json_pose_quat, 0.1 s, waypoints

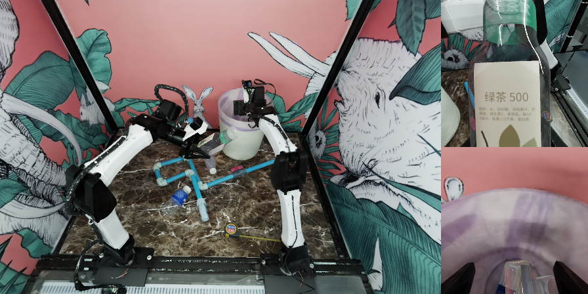R 627 -135 275, 85 23 -48, 26 -97 0, 84. L 281 7 336, -17 -92 -34, -98 17 2, 51. Camera -175 -42 882, 65 1 -76, 4 -100 2
{"right": {"position": [0.627, -0.135, 0.275], "rotation": [0.067, -0.852, -0.112, -0.507], "gripper": 0.084}, "left": {"position": [0.281, 0.007, 0.336], "rotation": [0.444, 0.531, -0.624, 0.363], "gripper": 0.051}}

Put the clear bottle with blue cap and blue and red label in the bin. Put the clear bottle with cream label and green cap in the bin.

{"right": {"position": [0.626, -0.135, 0.280], "rotation": [0.064, -0.850, -0.113, -0.511], "gripper": 0.085}, "left": {"rotation": [0.442, 0.535, -0.623, 0.360], "gripper": 0.036}}
